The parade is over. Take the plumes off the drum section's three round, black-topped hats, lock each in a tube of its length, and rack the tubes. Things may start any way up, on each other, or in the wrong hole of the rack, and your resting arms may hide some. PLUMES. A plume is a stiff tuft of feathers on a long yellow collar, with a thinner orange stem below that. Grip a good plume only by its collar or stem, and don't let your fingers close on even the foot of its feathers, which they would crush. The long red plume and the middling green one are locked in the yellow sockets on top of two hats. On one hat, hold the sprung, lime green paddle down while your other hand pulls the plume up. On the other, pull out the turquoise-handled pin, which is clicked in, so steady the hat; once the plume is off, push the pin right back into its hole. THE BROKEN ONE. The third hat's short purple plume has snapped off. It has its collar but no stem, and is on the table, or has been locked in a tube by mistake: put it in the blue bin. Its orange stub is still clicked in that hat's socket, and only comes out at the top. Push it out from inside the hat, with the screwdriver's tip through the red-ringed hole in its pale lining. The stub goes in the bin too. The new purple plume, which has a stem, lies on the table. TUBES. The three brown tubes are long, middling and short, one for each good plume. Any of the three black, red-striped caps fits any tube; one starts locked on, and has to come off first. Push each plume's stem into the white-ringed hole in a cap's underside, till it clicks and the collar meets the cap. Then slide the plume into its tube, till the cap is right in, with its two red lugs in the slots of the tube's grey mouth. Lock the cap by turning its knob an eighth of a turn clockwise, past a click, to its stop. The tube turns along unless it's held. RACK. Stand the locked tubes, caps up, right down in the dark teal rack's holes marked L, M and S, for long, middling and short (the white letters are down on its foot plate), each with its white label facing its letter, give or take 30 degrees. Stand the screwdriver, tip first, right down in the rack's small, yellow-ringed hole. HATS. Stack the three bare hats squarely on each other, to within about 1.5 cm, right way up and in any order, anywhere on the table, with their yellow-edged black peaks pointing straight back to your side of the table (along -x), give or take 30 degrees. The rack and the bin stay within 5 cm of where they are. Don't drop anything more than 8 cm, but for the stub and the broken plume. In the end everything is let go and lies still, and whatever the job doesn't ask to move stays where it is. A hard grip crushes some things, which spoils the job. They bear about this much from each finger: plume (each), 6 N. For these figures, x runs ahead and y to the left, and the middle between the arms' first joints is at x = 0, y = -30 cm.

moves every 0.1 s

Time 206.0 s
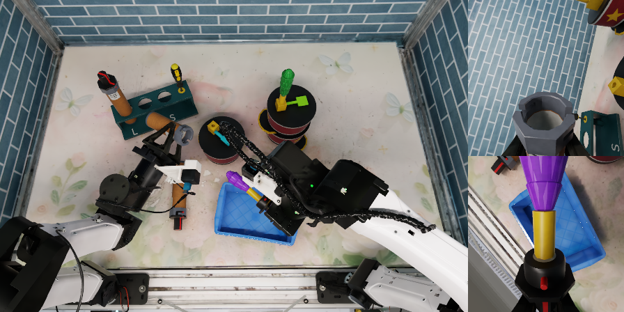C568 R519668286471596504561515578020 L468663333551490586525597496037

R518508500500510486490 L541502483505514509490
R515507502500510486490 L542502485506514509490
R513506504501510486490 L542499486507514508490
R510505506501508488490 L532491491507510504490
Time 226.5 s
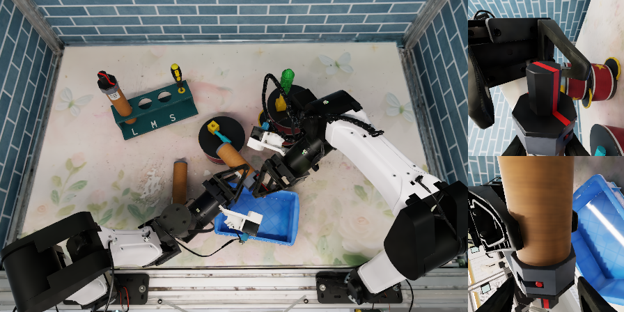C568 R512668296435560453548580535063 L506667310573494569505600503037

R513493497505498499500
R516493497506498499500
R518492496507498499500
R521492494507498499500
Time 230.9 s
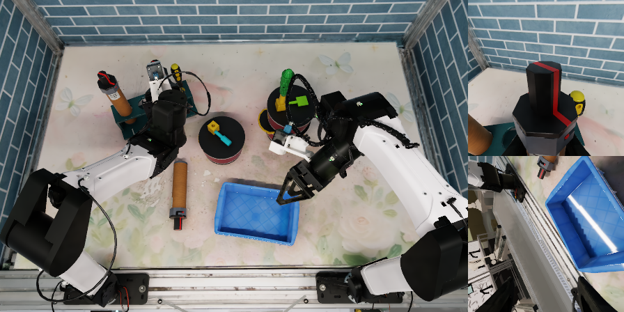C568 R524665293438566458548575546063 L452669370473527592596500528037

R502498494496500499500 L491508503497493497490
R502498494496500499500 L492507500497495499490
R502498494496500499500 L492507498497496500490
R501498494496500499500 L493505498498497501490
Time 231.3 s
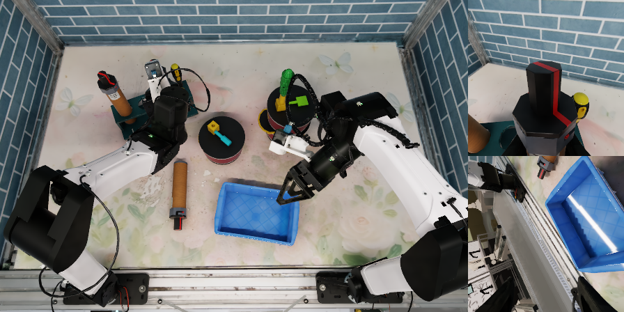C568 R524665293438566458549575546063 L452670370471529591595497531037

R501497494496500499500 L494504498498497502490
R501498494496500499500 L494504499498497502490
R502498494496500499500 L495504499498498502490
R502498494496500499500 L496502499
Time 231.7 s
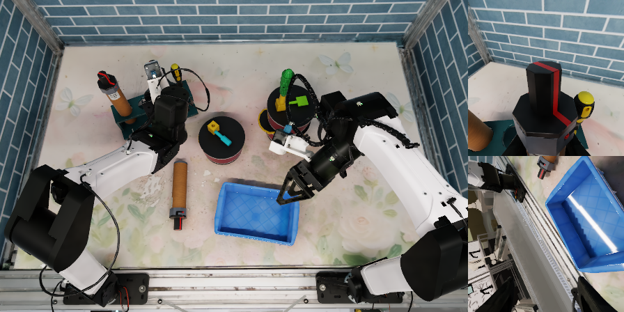C568 R524665293438566458548575546063 L451671370469530590594499533037

R502498494496500499500 L498501499
R502498494496500499500
R502498494496500499500
R502498494496500499500
R502498494496500499500
R502498494496500499500
R502498494496500499500
R502498494496500498500
R502498494496500498500
R502498494496500498500
R502498493496500498500
R502498493496500498500
R502498493496500498500
R502498493496500498500
R503498494496500498500
R503498494496500498500
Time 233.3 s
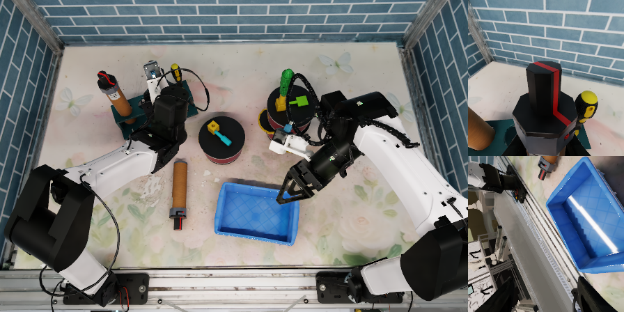C568 R524664293437566458548575546063 L450672370468531590594499533037

R503499493496500498500
R503499493496500498500
R503499493496500498500
R503499493496500498500 L497504507
R503499493496500499500 L495509515501501501490
R503499493496500499500 L493513521
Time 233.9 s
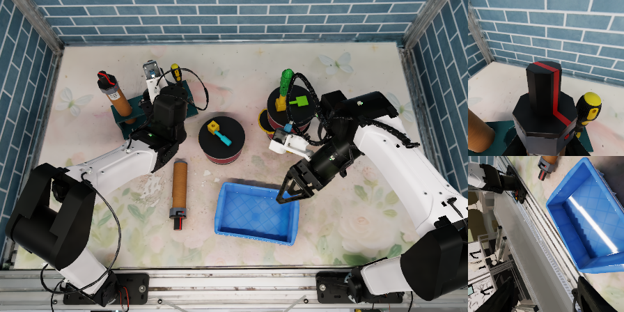C568 R524664293437566458548575545063 L449673372467530590594500534037

R503499493496500499500 L494516524
R502499492496499499500 L498510522
R502499492496499499500 L501505520502503499490
R502499492496500499500 L501506516501503499490
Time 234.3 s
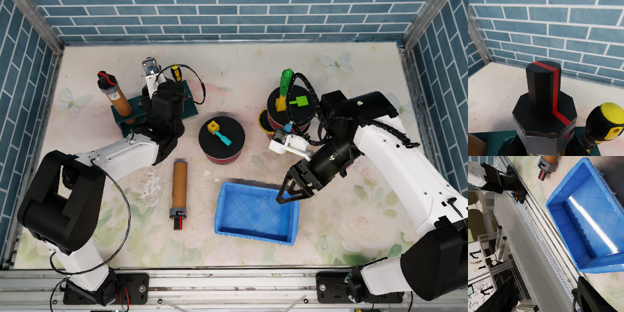C568 R524664293437566458548575545063 L447676377467529590594500535037

R503499493496500499500 L501507513
R503499493496500499500 L501507511
R502498493497500499500 L500507510
R502498493497500499500 L500507510
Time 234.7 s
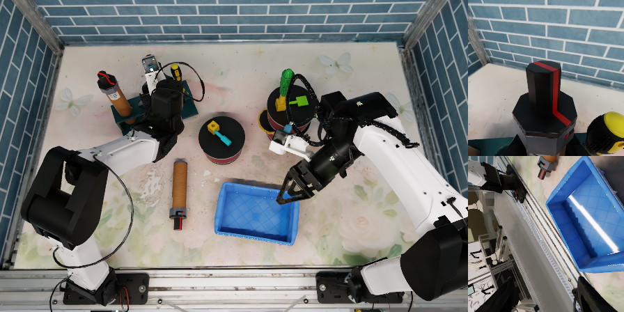C568 R524665293437566458549575545063 L446677379468529590594499534037

R502498494497500499500 L499507510
R502497494497500499500 L500507510500502500490
R502497495 L500507509
R502497495 L501507507503502502490
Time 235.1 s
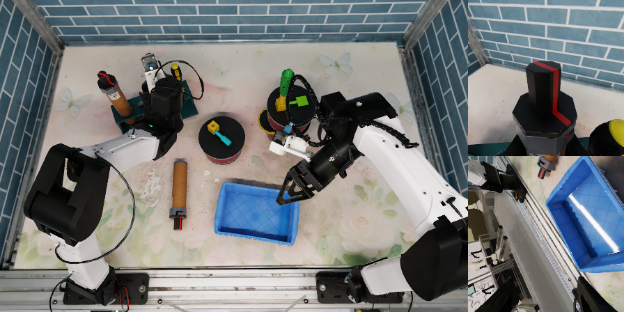C568 R524665293438566458549575545063 L446677381468528590594499534037

R502497495 L501508505504502503490
R502497495 L502509502506502503490
R502497495 L503511498507502503490
R502497495 L503509497506501502490
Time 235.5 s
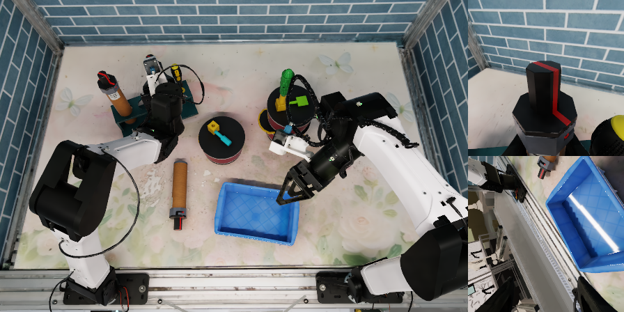C568 R524665293438566458549575545063 L446679381468522592594499533037

R502497495 L502506499504501502490
R502497495 L501505500
R502497495 L501504501
R502497494497500499500 L501504501
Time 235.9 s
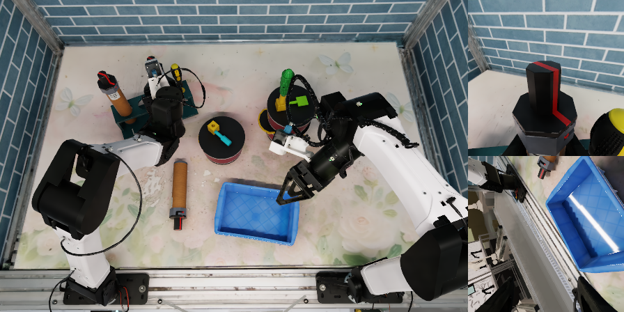C568 R524665293438566458549575545063 L446679381468520592594500533037

R502497495 L501505501
R502497494497500499500 L501504501
R502497494497500499500 L501504501
R502497494497500499500 L501504501
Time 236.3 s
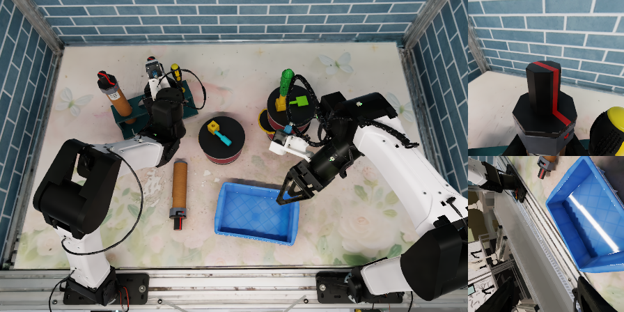C568 R524665293438566458549575545063 L446679381467519593594501533037

R502497494497500499500 L501504501
R502497494497500499500 L501504501
R502497494497500499500 L501504501
R502498495497500499500 L501504501
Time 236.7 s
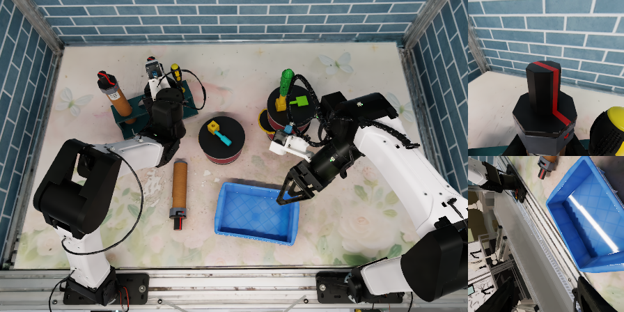C568 R524665293437566458549575545063 L446679381467519593594500533037

R501498495497500499500 L501504502
R501498495497500499500 L501504501
R501498495497500499500 L501504501
R501498495497500499500 L501504501
R501498495497500499500 L501504501
R501498495497500499500 L501504501
R501498495497500499500 L501504501
R502498495497500499500 L501504501
R502498495497500499500 L501504501
R502498495496500499500 L501504501
R501498495496500499500 L501504501
R502499495496500499500 L501504501
R502499494496500499500 L501504501
R502499494496500499500 L501504501
R502499494496500499500 L502507497503501500490
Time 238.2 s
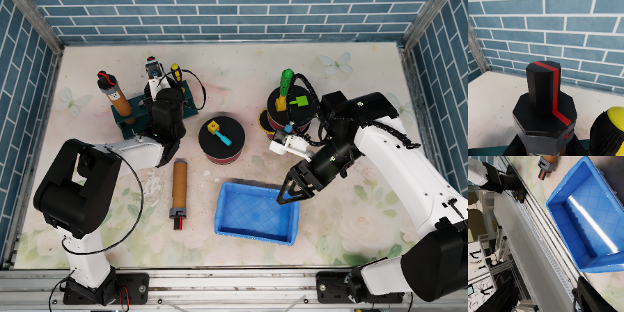C568 R524664293437566458548575545063 L446679381467518593594500533037

R502499494496500499500 L502510492507502501490
R502499494496500498500 L503514491509502502490
R502499494496500498500 L502514492510501504490
R502499494496500499500 L501512494508499505490
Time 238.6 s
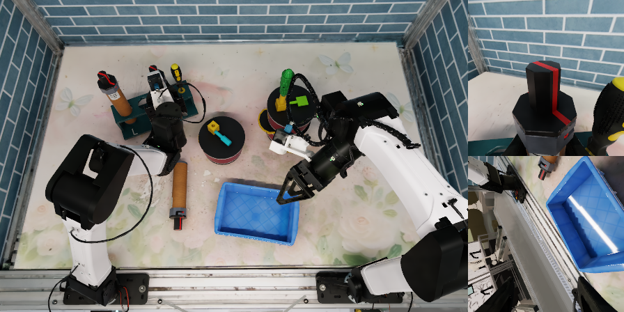C568 R524664293437566458548575545063 L447685379469510595595499531037

R502499494496500499500 L500508494507499504490
R502499494496500499500 L499504495506498503490
R502499494496500498500 L498502496505498502490
R502499494496500499500 L498505497502498502490
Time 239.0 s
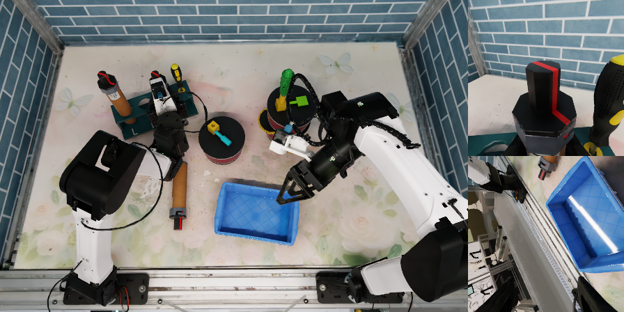C568 R524664293437566458548575545063 L447687378469504595595498531037

R502499494496500499500 L498508497
R502499494496500499500 L498507497
R502499494496500499500 L498509497
R502499494496500498500 L498511498
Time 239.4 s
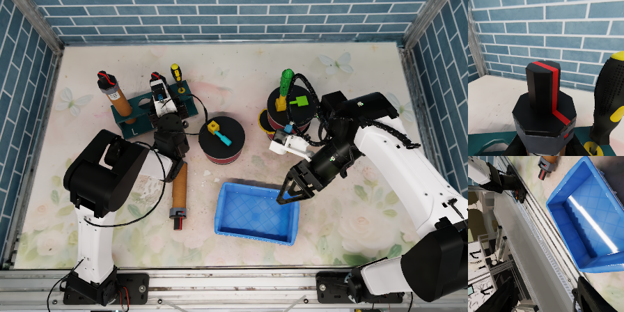C568 R524664293437566458548575545063 L447688378468502595595498532037

R502499494496500499500 L498510498498499502490
R502499494496500499500 L498509498497499502490
R502499494496500499500 L498506498
R502499494496500499500 L498505498498499501490
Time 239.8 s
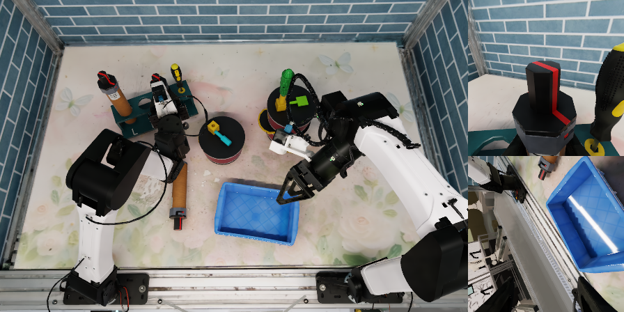C568 R524664293437566458548575545063 L447689378468502595595498532037

R502499494496499499500 L498505498498499501490
R502499494496499499500 L499506498497499501490
R502499494496500498500 L499505498
R502499494496500498500 L498505498498499501490
R502499494496500498500 L498505498
R502499494496500498500 L498505498
R502499494496500498500 L498505498
R502498494496500498500 L498505498
R502498494496500498500 L498505498
R502498494496500498500 L498505499
R502498494496500498500 L498505498
R502498494496500499500 L498505499
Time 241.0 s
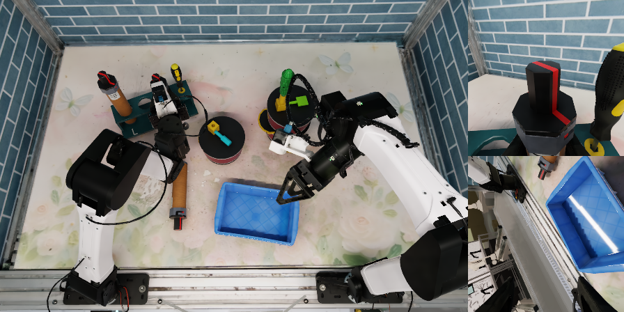C568 R524665293437566458548575545063 L447689378468502595595498532037

R503498494497500499500 L498505499
R503497494497500499500 L498505499
R502498494497500499500 L498505499
R502498494497500499500 L498505499
R502498494497500499500 L498504499
R502498494497500499500 L498505499
R502498494497500499500 L498505499
R502498494497500499500 L498505499
R502498494497500499500 L498505499
R502498494497500499500 L499503500
R502498494497500499500 L500501502
R502498494497500499500 L500501502498499501524
R502498494497500499500 L500501502498499501524
R502498494497500499500 L501499503499500501516
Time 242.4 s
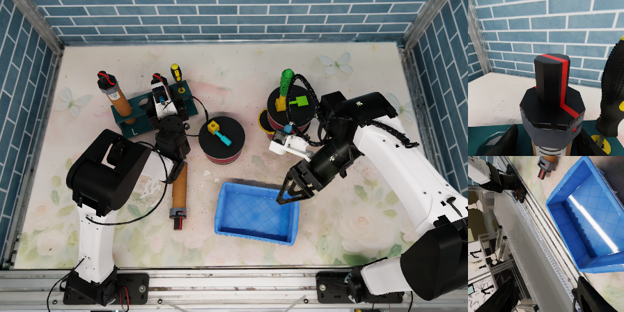C568 R524665293437566458548575545063 L446690377465503594594501535059

R502497494497500499500 L504496504
R502497494497500499500 L506495505501503499500
R502497494497500499500 L507495505501504499500
R502497494497500499500 L508493501501504499500
R502497494497500499500 L509491496501503499500
R502497494497500499500 L511487488501503499500
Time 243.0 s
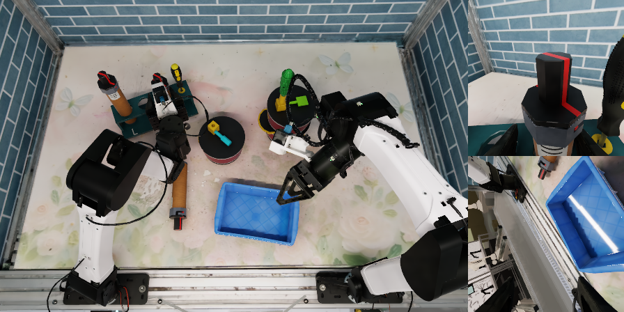C568 R524665293437566458548575545063 L446690376465504594594502535059

R502498494497500499500 L511482481
R502498495496500499500 L514476470502502498500
R502498495496500499500 L514469465505501497500
R502498495496500499500 L510468475507500496500
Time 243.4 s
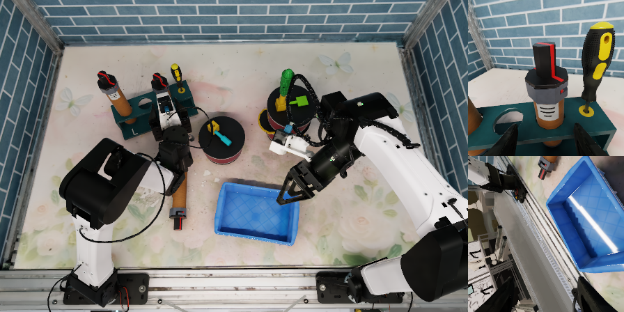C568 R524664293437566458548575545063 L450690367468508594595506532059

R502498494496500498500 L506472483501503494500
R502498494496500499500 L502478489495505492500
R502498495496500499500 L503482490488508491500
R502498495496500499500 L506486493485510490500
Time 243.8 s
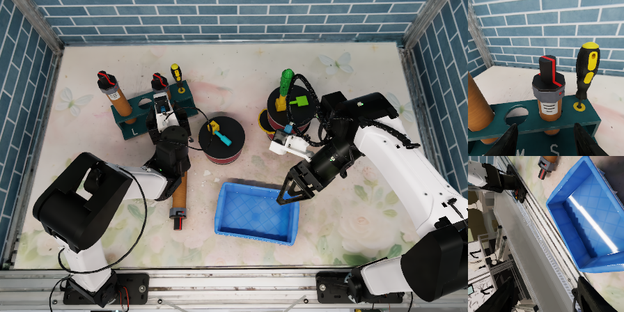C568 R524664293437566458548575545063 L451684362472517594596504528059

R502498494496500499500 L506497494480511490500
R502498494496500499500 L505504493477511489500
R502498494496500499500 L507504491477511487500
R502498494496500499500 L509500487478511486500
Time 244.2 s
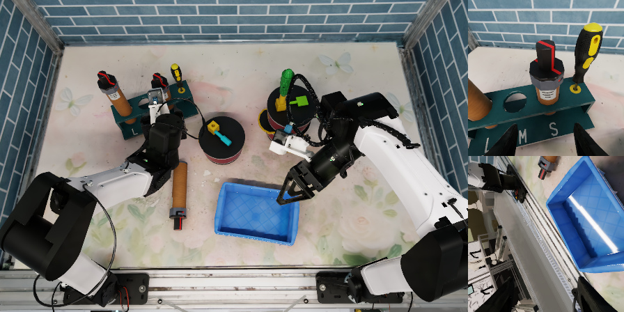C568 R524664293437566458548575545063 L451686359482541590598502519059

R502498494496500499500 L511499479478511484500
R502498494496500499500 L512498472479510483500
R502498494496500498500 L513497464479509482500
R502498494496500498500 L514495459479509482500
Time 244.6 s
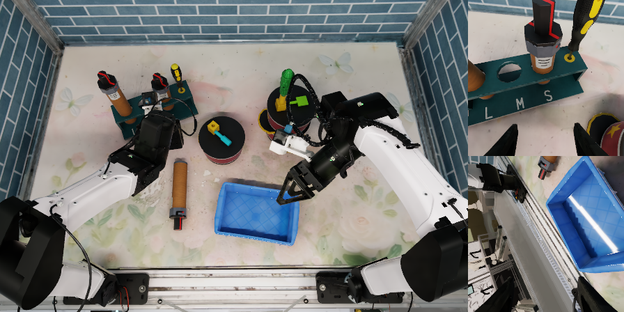C568 R524664293437566458548575545063 L452688349495563577599494511059

R502498494496500499500 L513493457480508484500
R502498494496500498500 L513492456481507485500
R502498494496500498500 L512491465485506488500
R502498494496500499500 L512492464486505489500
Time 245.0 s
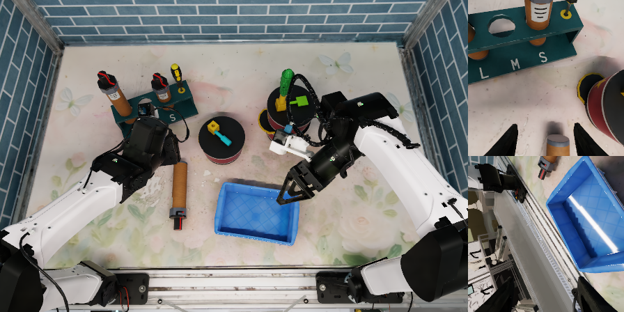C568 R524664293437566458548575545063 L453689335506578562599486508059

R502498494496500499500 L513491462485506490500
R501498494496500499500 L513489465487505490500
R502498494496500499500 L514492464486506491500
R502498494496500499500 L515495464486506492500
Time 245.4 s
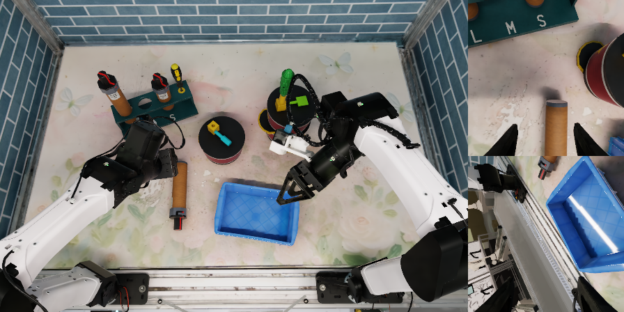C568 R524664293437566458548575545063 L454690323512588547598483508059

R502498494496500498500 L515497467487506492500
R502498494496500499500 L514499473489506493500
R502498494496500499500 L514501480491505493500
R502498494496500499500 L513502484492505493500
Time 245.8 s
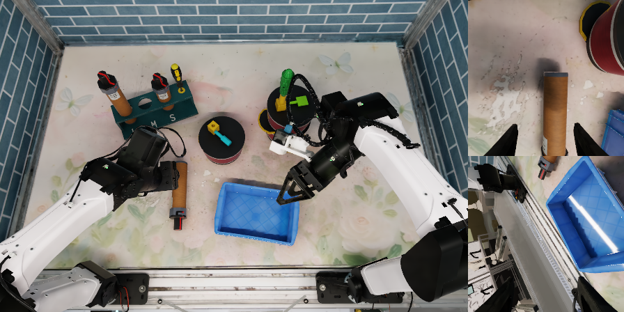C568 R524664293437566458548575545063 L455693315516593533598481506059

R502498494496500498500 L512503488494504494500
R502498494496500499500 L511504490495504494500
R502498494497500499500 L510505491495503495500
R502498494497500499500 L509506492495503496500
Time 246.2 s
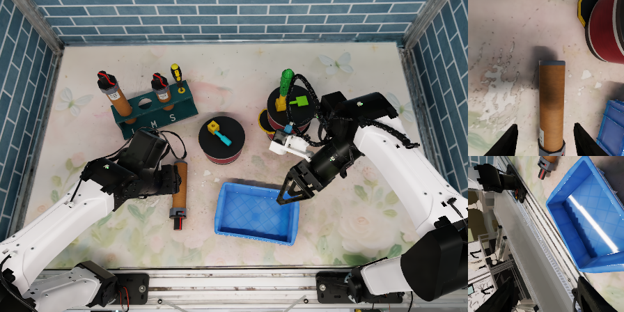C568 R524665293437566458548575545063 L457694312519594528598479505059

R502498494497500499500 L509507495497503496500
R502498494497500499500 L509508498498502497500
R502498494497500499500 L509508500500502497500
R502498494497500499500 L510505503501502496500
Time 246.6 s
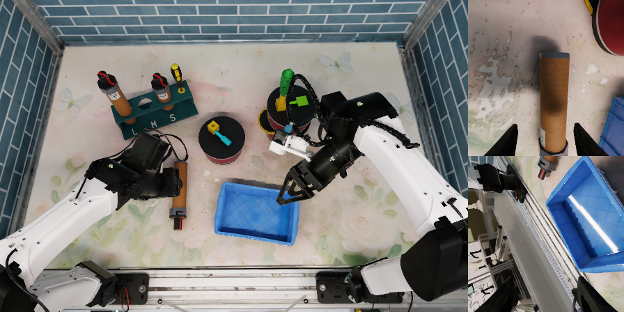C568 R524665293437566458548575545063 L457697310519595524598480505059

R502498494497500499500 L509501504502501496500
R502498494497500499500 L509498504502501496500
R502498494497500499500 L509498504502501496500
R502498494497500499500 L509498504502501496500
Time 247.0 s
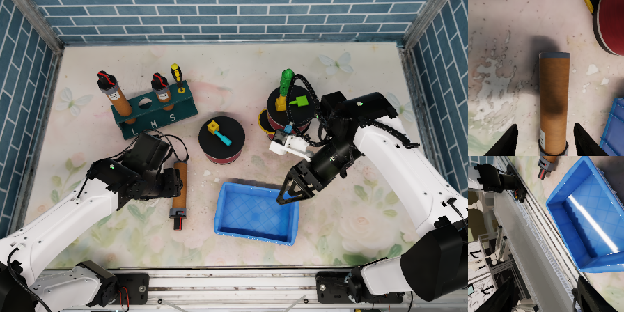C568 R524665293437566458548575545063 L457697310519595524598479505059

R502498494497500499500 L509498504502501496500
R502498494497500499500 L507499503502501497500
R502498494497500499500 L505499501
R502498494497500499500 L502500500
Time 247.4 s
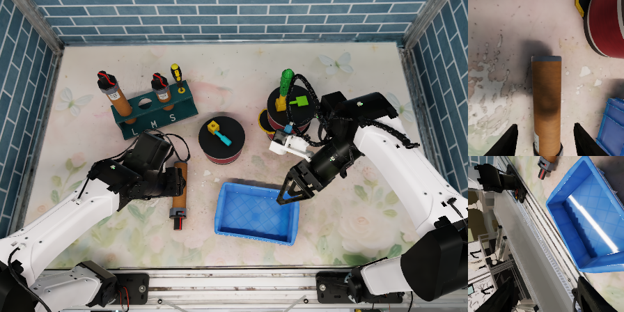C568 R524665293437566458548575545063 L459697311522594525597476504059

R502498494497500499500
R502498494497500499500
R502498494497500499500
R502498494497500499500
R502498494496500499500
R502498494496500499500
R501498494496500499500
R501498494496500499500
R502498494496500499500
R502498494496500498500
R502498494496500499500
R502498494496500499500
R502498494496500499500
R502498494496500499500
R502498494496500499500
R502498494496500499500
R502498494496500499500
R502498494496500499500
R502498494496500499500 L502508502
R502498494497500499500 L504515504
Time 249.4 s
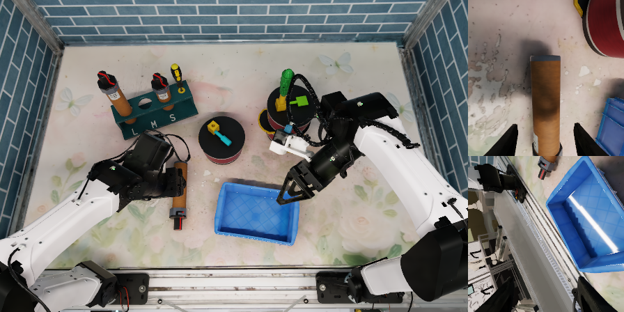C568 R524665293437566458548575545063 L459698311522594526597476504059

R502498494496500499500 L504515505
R501498494496500499500 L505516507
R502498494496500498500 L506514507
R501498494496500499500 L506515507
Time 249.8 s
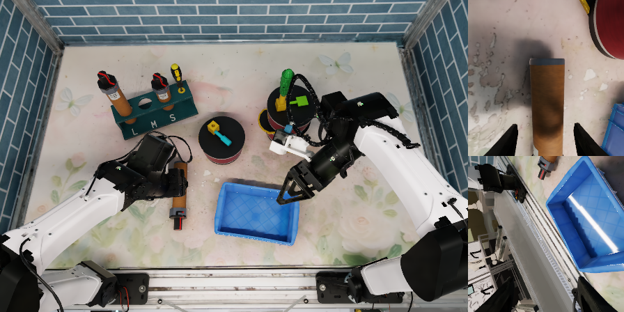C568 R524665293437566458548575545063 L460702312522594525597476504059

R501498494496500499500 L505514506
R502498494496500498500 L505512506
R502498494497500499500 L505511506
R501498494497500499500 L505511505
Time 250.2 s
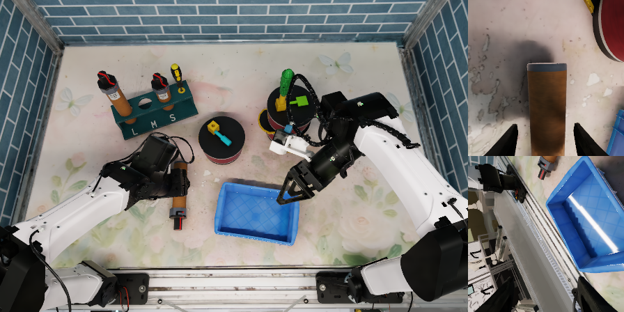C568 R524665293437566458548575545063 L461705313522594525597476504059

R502498494496500499500 L504511504
R502498494496500499500 L504509503
R502498495497500499500 L503508503
R501498494497500499500 L503507502
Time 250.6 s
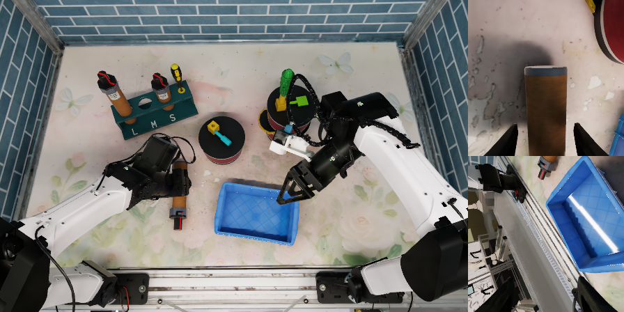C568 R524665293437566458548575545063 L461706314523594526597475504059

R502498494497500499500 L502506502
R502498494497500499500 L502506501
R502498495497500499500 L502505501499500501493
R502498494497499499500 L502505501499500501493
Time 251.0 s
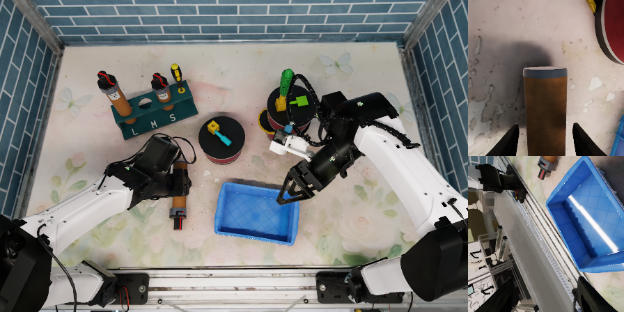C568 R524665293437566458548575545063 L462707313523594525597476504055

R502498494497500499500 L501504501499500501486
R502498494497500499500 L502501502500500500486
R502498494497500499500 L501499502501500500486
R502498494497500499500 L501498502501500500486
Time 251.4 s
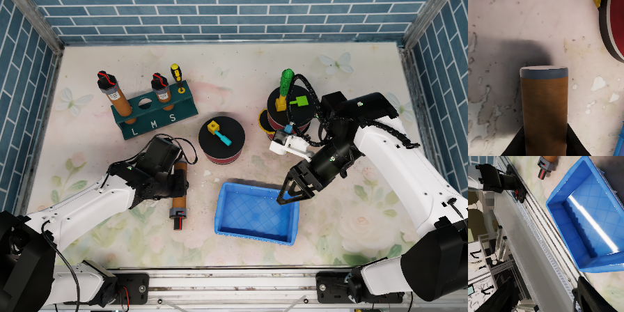C568 R524665293437566458548575545063 L462708313522594525597476504037

R502498495497500499500 L501499501500500500486
R502498495497500499500 L500498502500500500486
R501498495497500499500 L500499501500500500493
R501498494497500499500 L500498501500500500493
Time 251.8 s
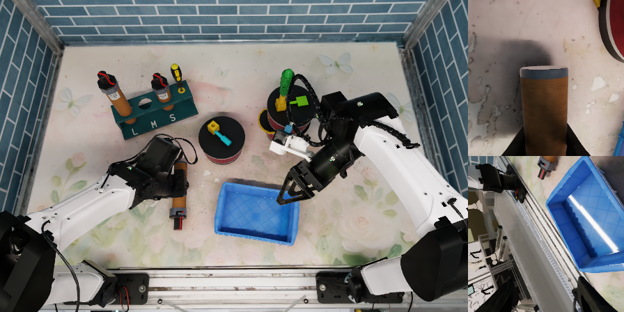C568 R524665293437566458548575545063 L462708313522594525597476504037

R502498495497500499500 L500499501500500500493
R502498495497500499500 L500499501
R502498495497500499500
R501498495497500499500
R502498495497500499500
R502498495497500499500
R502498495497500499500
R501498495497500499500
R501498495497500499500
R502498495497500499500
R502498495497500499500
R502498495497500499500
R501498495497500499500
R502498495497500499500
R502498495497500499500
R502498495497500499500
R501498495497499499500
R501498495497499499500
R502499495496500499500
R502498495497500499500
R502498495497500499500
R501498495497499499500
R502498495497500499500
R502498495496500499500
R502498495497500499500
R493497503503503500500 L500487500
R484496512510507502500 L500474500
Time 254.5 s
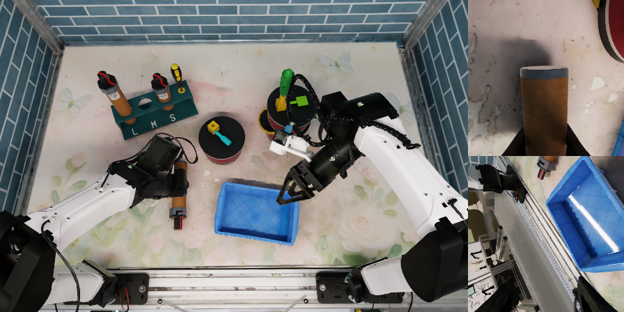C568 R524664292437566458550575544063 L462707314522595524597476504037

R479495520516510505494 L502463502500493497490
R474497531524511509494 L503457501499485494490
R473502540529513512490 L505468500496479493490
R472504546532515514494 L507479500493476492490
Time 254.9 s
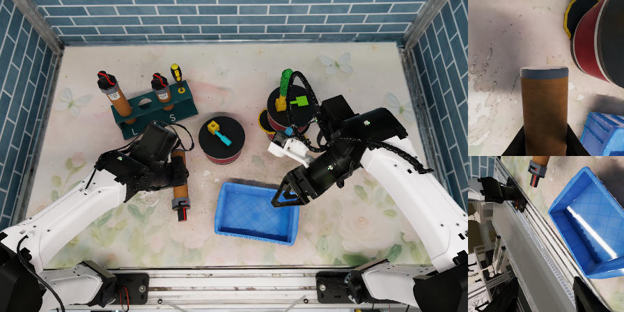C568 R521663291433568470553572546054 L464694317525593528594470516037

R472502547533516515491 L510489501492474492490
R472498548535517516494 L512493503493473492490
R473494548535518517492 L514494505493473491490
R474491549536519517495 L513493506494472491490
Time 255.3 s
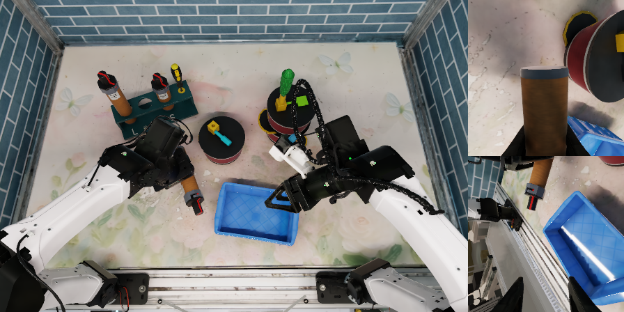C568 R517668292425566490554568549044 L468691318526592529584464540037

R475487549537520517500 L512489508494472491490
R475482549538520518500 L512486508495472491490
R476477548539520519500 L512484508495472491490
R476472548540520521500 L511485507494472491490
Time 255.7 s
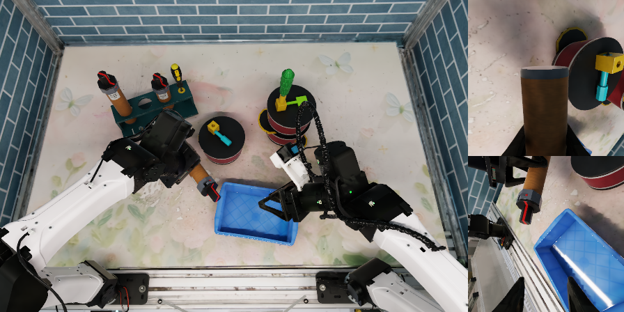C568 R514674294422561511557562554043 L473685321527591533567458561037

R476467547539520522500 L510487506494473492490
R478462545538518522500 L508490505494476493490
R479457543536517522500 L507492503495479494490
R483452541532514521500 L503496501496486497490
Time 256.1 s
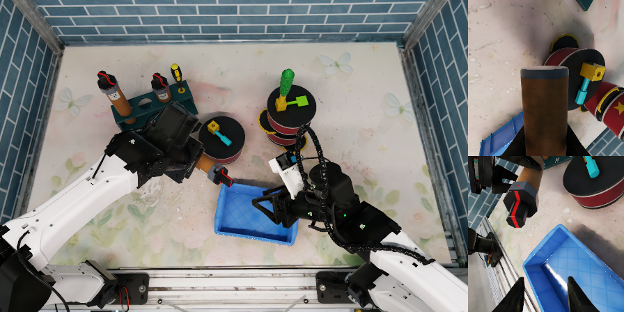C568 R511678297421554528559556558043 L476681323527590535548456576037

R486449537528511520500 L503497501497488498490
R488448533525509518500 L503498501497489498490
R489452528522507516500 L504497502498489497490
R490455525520506515500 L505495503498489497490
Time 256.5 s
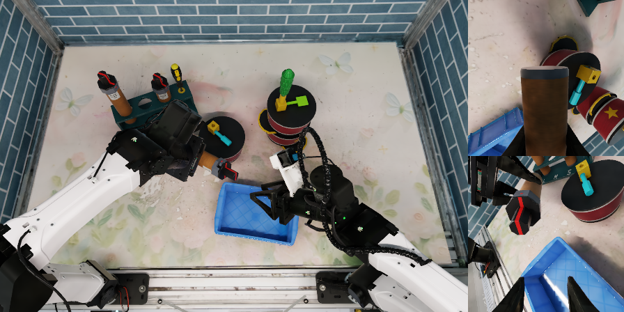C568 R511676300420550535560554559043 L477679324526590535539457581037

R490456523520505515500 L505495503498489497490
R490457521519504514500 L504496502498492498490
R490459518518503514500 L502500501499495499490
R490460516517502513500 L500502500499497500490
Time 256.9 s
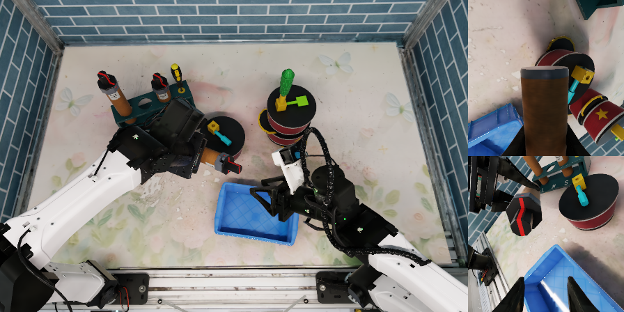C568 R510674303421546540561553559043 L478677325526590536532457584037

R490463514515501512500 L501503500
R491467512513500510500 L501503499
R492471510512500509500 L501502500
R493475508510500508500
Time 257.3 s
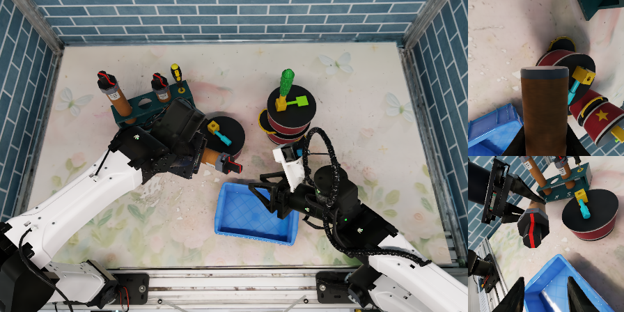C568 R509670305419540543559552562043 L478678325525590536531457585037

R494478507509500507500
R496483505507499505500
R497488504505499504500
R498492502503500502500
